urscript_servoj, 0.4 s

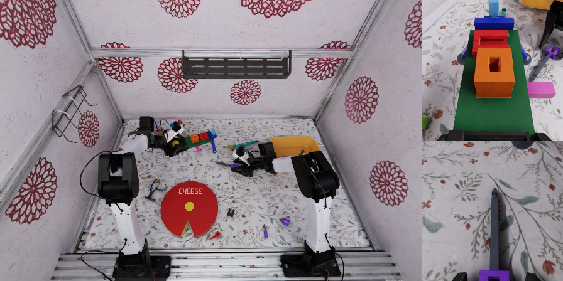R joints 14 125 67 9 -47 -40, 427 -65 17, 24 82 -52, 96 -28 1, 44. L joints 2 119 88 -28 55 55, 478 184 130, 32 -81 -49, -93 -36 -1, 60. Camera -129 61 885, 64 -1 -77, -1 -100 0
servoj([0.2470, 2.1786, 1.1623, 0.1542, -0.8274, -0.6979]) # right
rq_move(127) # right
servoj([0.0369, 2.0766, 1.5305, -0.4924, 0.9618, 0.9531]) # left
rq_move(80) # left

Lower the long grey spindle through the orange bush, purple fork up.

servoj([0.2508, 2.1810, 1.1643, 0.1599, -0.8170, -0.6856]) # right
rq_move(114) # left
